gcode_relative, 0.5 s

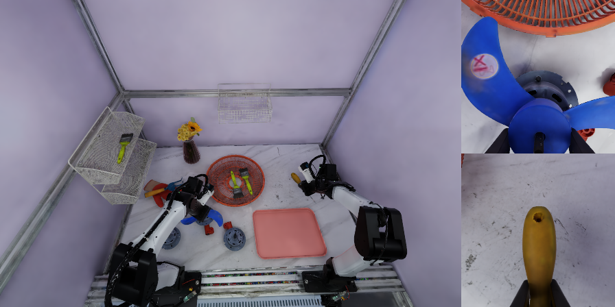R 401 -279 79, 56 27 -78, 42 -91 -1, 20. L 258 214 91, 26 -17 -95, -56 -83 0, 51. Camera -109 88 906, 66 -1 -75, -1 -100 0

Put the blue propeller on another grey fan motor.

T1 G91 G1 X0.0 Y0.0 Z0.0 A0.0 B0.0 C0.0 S0.0
T2 G91 G1 X-0.1 Y0.9 Z-6.7 A-0.1 B-0.5 C0.0 S9.9
